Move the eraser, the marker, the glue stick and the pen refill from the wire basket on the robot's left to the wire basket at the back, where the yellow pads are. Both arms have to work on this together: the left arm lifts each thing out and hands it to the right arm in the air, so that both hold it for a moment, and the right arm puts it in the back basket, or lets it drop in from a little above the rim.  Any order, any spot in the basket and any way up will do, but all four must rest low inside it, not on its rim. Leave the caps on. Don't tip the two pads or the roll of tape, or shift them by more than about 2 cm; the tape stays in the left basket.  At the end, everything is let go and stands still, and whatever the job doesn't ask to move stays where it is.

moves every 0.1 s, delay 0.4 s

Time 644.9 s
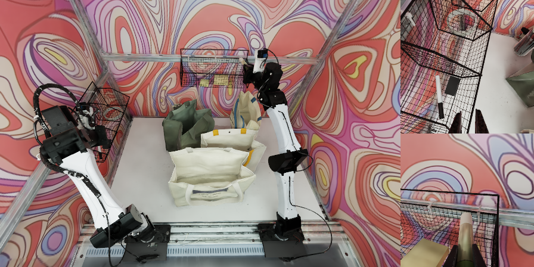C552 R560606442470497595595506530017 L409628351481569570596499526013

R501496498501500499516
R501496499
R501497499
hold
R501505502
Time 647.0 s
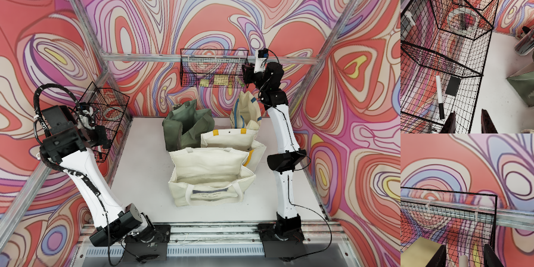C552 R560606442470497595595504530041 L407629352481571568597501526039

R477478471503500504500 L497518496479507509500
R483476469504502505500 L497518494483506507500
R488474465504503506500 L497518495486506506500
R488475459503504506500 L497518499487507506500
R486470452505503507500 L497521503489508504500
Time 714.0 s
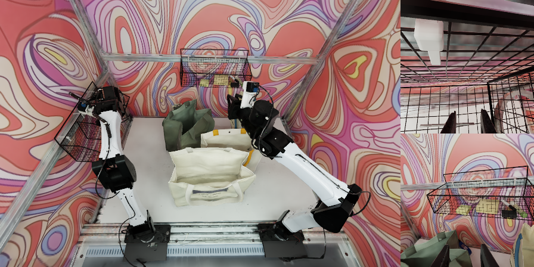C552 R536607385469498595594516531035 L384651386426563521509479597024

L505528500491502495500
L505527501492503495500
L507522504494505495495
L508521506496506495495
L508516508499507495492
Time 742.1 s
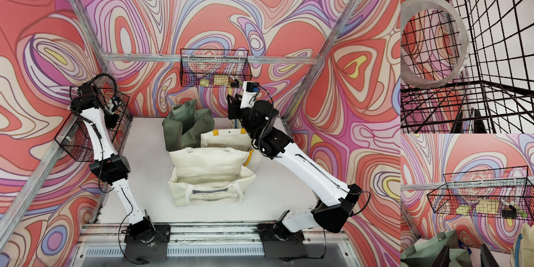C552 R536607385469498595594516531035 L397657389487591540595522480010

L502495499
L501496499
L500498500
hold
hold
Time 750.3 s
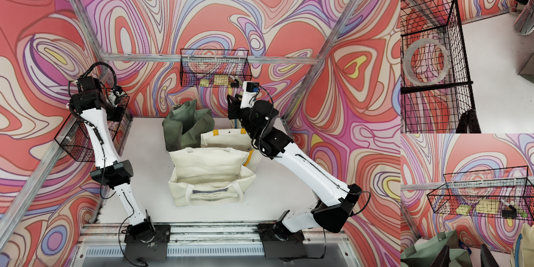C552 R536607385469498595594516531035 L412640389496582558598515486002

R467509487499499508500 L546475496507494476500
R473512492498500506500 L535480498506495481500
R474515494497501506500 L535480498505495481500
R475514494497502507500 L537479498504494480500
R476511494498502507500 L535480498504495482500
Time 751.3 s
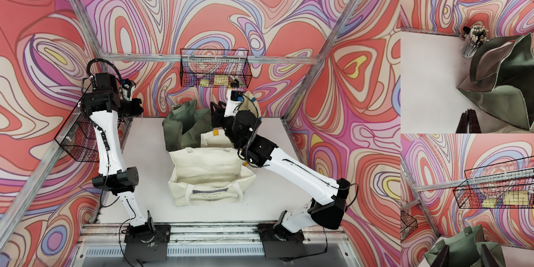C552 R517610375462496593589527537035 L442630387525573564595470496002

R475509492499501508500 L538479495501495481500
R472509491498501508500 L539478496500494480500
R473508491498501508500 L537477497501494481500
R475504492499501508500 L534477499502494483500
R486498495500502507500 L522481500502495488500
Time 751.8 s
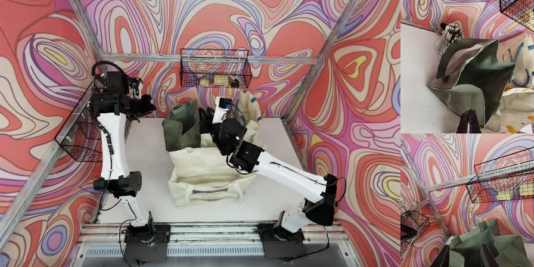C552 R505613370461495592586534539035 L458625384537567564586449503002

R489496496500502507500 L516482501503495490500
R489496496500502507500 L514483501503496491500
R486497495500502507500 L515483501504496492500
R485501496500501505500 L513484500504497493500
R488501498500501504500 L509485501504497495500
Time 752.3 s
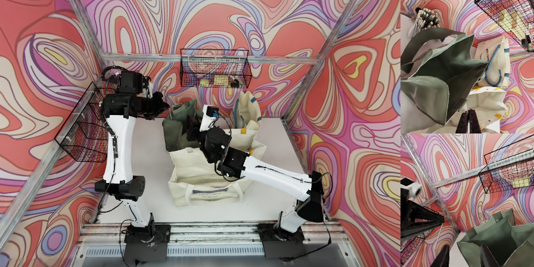C552 R496617366460495591583539539035 L471621383546562564575435509002

R491500499500501504500 L506485501504496496500
R493498499500502504500 L506486501505497496500
R492498498500501504500 L506485502505497497500
R491500498499501504500 L505485502505497497500
R492501499499501503500 L503486501505497498500
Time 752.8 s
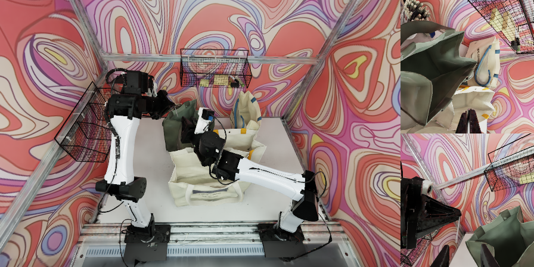C552 R491618364459493591581543539035 L477619383550559563569429512002

R495500500 L501487503505497498500
R497500501 L498488503506497499500
R498499501 L497489503506498500500
R498499501 L497490502506498501500
R498500501 L497490501505498501500
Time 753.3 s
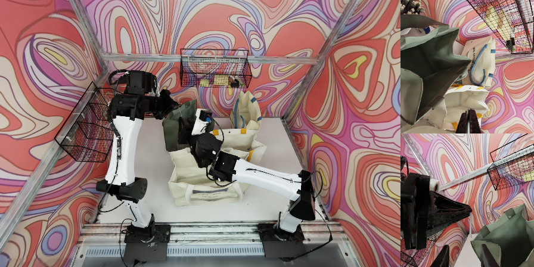C552 R488618363459492591580546539035 L480618383551558564566426513002

R498501501 L498491500505499500500
R499501501 L499494500503499500500
L499497500
hold
hold
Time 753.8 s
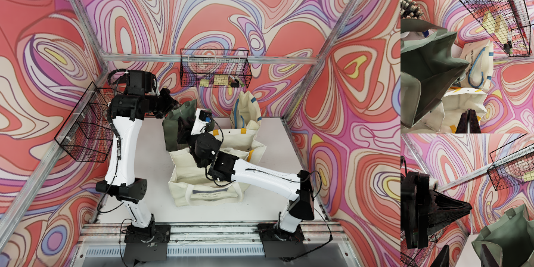C552 R488618363460492591579547539035 L480616384550555566566426512002

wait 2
R498500508
R496501516501501499500
R496502516
R496504518
R496503517
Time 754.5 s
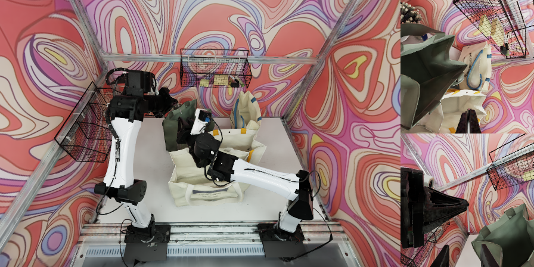C552 R488617363461492592579547538035 L479615384550554568566426511002

R495500516
R495501514500499497500
R495504510500498496500
R495505509499498496500
R495506510499498496500
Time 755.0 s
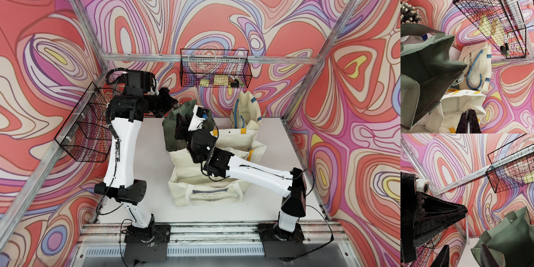C552 R486617369463490593580548537035 L479615384550554568566426511002

R494506511499498496500
R494506512499498496500
R495507509499498496500
R496507506499498496495
R497507504499498497495
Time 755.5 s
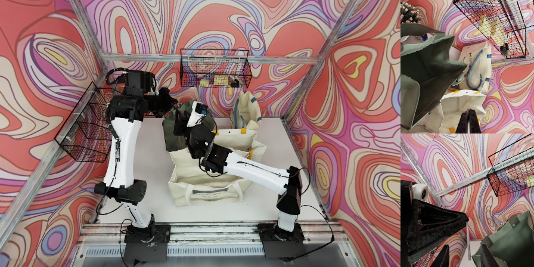C552 R485616372463490593580548537035 L479615384550554568566426511002

R498506504499498497492
R498506503499498497492
R498506503499498497492
R499505503500499497492
R499504502500499498492
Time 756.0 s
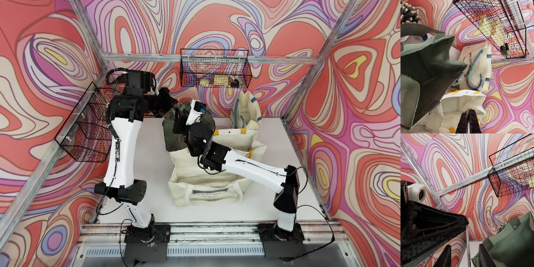C552 R484616374463490592580548537028 L479615384550554568566426511002

R499503501500500499492
R499503500500500499492
R499503500500500499494
R500502500500500499495
R500502500500500499495
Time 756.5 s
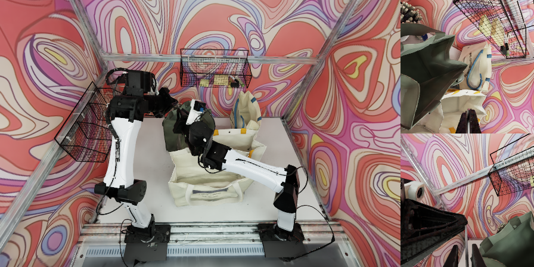C552 R484617374461491592580547538014 L479615384550554568566426511002

R499502499500500499495
R500501499
hold
hold
R500501500500500500506
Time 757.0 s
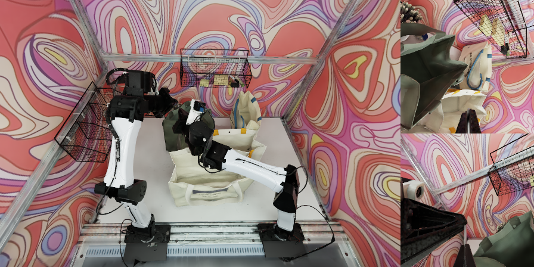C552 R484617375461492592580546538001 L479615384550554568566426511002

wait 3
L500499500500500500520
L500499500500500500520
L500498500501500500511
L500497499
L500496499
L500497499
L495493493
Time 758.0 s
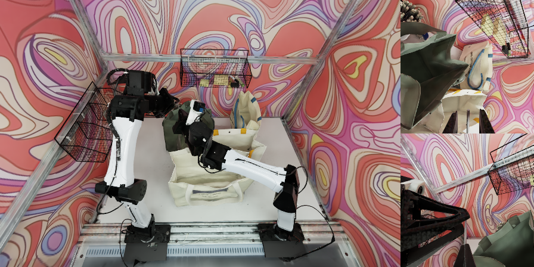C552 R484618375461492592581545538002 L480616384550555567566426512021

L491490488501500500500
L483487481501500502500
L476484475502499504500
R507497508501501499500 L472492476503499507500
R514496515502502497500 L473502477503500509500
R522493525503503495500 L475507479505501511500
R529491531503503494500 L476505483507501511500
R528488528503502494500 L480502489509501510500
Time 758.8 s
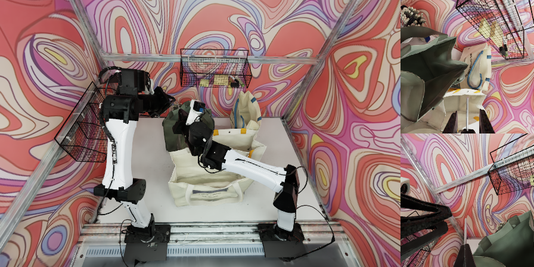C552 R484618375461492592581546538002 L474612380547554570567427511021

R527487526503501493500 L481500494510501510500
R527484524504501493500 L480502496510500510500
R529480526505501493500 L478502496511500510500
R523478518504500495500 L483500497510500509500
R523476518505500495500 L484497497510500509500
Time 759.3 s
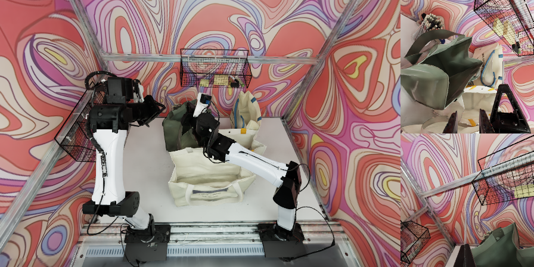C552 R493618388466493594586539534002 L465616373541557571575434510021

R523476520505500495500 L484497498510500509500
R526478525505500494500 L480502497509499509500
R521482520504500495500 L484501497508499508500
R520487523503501494500 L487499498508500507500
R517493526502501492500 L488497498508500507500
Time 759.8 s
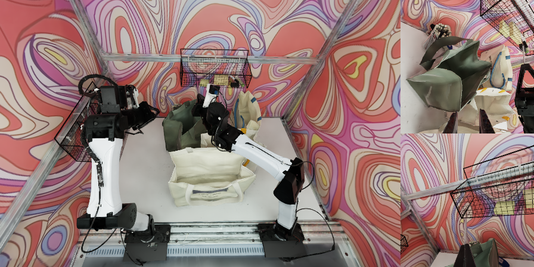C552 R503616399468492594589531533002 L459618371536555575580440505021

R519494530502501491500 L486500498507499507500
R515496524501500492500 L489499498506500506500
R519496526501501492500 L493497499505500504500
R519493526502500492500 L496495500504500503500
R521492530503501492500 L498496500503500502500
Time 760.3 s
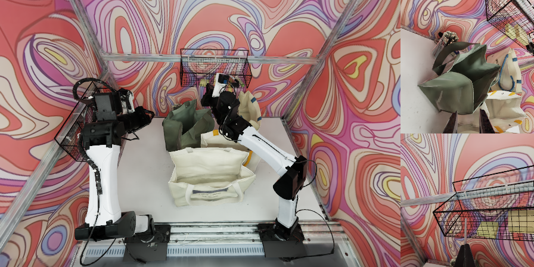C552 R513610410471488595592524531002 L454621369531553579584446503021

R515495523502500493500 L498497500503500502500
R519496524501501493500 L498497500503500502500
R520496525501501492500 L497497499
R524493529502501491500 L498498499
R517496520501500493500 L498499500
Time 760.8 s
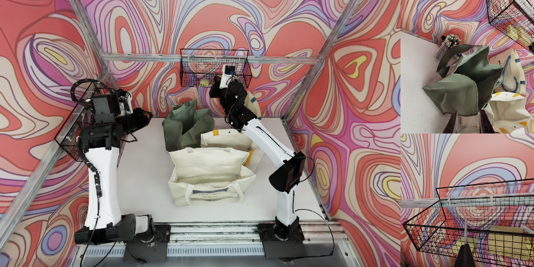C552 R524607422474487596595515528002 L453621369530552580585447502021

R519499520501501492500
R517500517500501492500
R516497517501500493500
R512499513501500494500
R514501513500501495500
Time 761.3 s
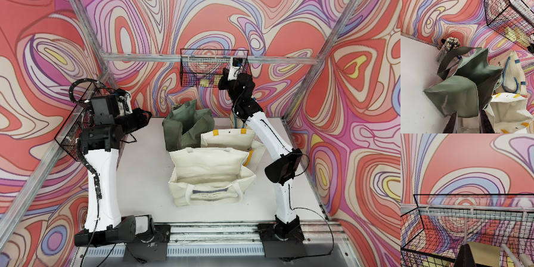C552 R534605432476486596597507525002 L452620369530550581586449500021

R511502511500501495500
R509501509500500496500
R508503508499500496500
R508502507499500497500
R506502506500500497500
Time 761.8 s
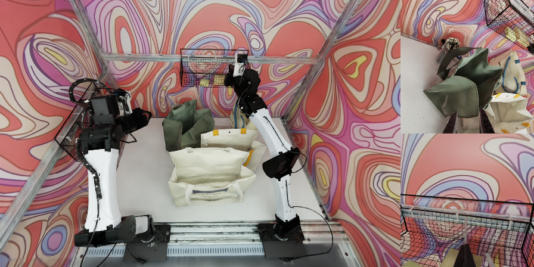C552 R540603438477484596597501523002 L452620369530550581586449500021

R505503505499500497500
R506504506499500497500
R506503506
R504505505498500498500
R502505503
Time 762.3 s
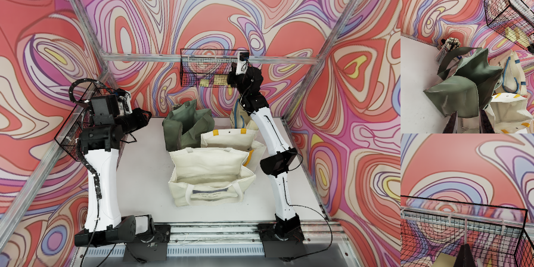C552 R543603440477484596597497523002 L452620369530550581586449500021

R500504502498500499525
R500502501499500499525
R500502501499500499516
R500502501
R500502501
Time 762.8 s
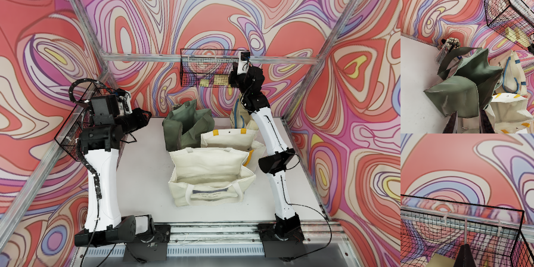C552 R544603441477484596597496523011 L452620369529550581586449501021

hold
hold
hold
hold
hold
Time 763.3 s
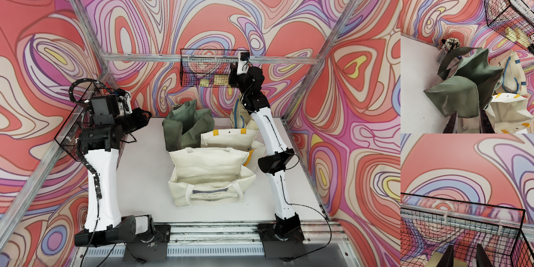C552 R544604441477485596597495523026 L452620369529550581586449501021

R499498497
R497497495
R493495488499499502500
R491492482498499503500
R487486471498498504500
R484478459499498506500
R484473452500498508500
R488468447501499510500
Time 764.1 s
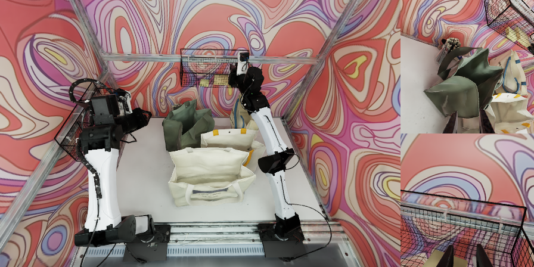C552 R543606442476488596597495523026 L452620369529550581586449501021

R496465452503500510500
R500466451503501510500
R502472450502501510500
R501480456501501509500
R502482455501501509500
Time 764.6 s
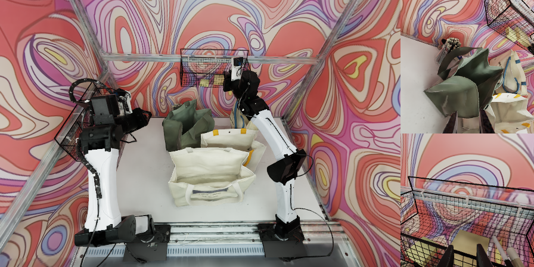C552 R534606427471496596596499529026 L452620369529550581586449501021

R504483458501501509500
R506486463501502508500
R507484466501502507500
R508485470502502507500
R508488472501502507500
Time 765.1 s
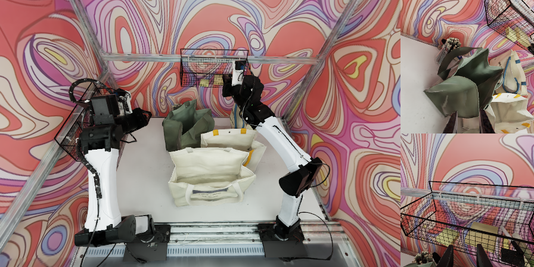C552 R532605413469497595595504531026 L452620369529550581586449501021

R508489475502501506500
R507487481502502506500
R507487482503502506500
R507487482502502505500
R507488481502501505500
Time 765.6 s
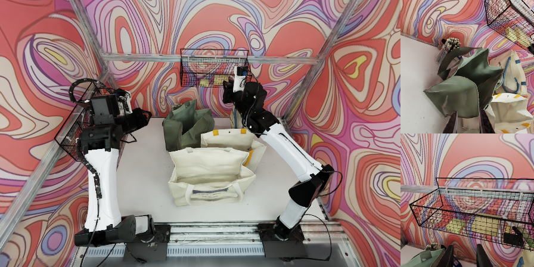C552 R532605404469499595595508531026 L452620369529550581586449501021

R508487480502501505500
R509489480502501505500
R508489482502501505500
R507488485503501505500
R506487488503502505500
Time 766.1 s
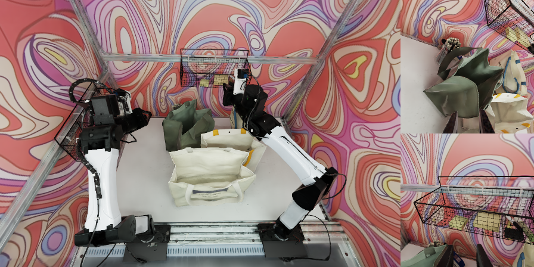C552 R532605401469499595595509531026 L452620369529550581586449501021

R506487489503502505500
R506487489503502505500
R506487490503502505500
R506488491502501504500
R505490494502501503500
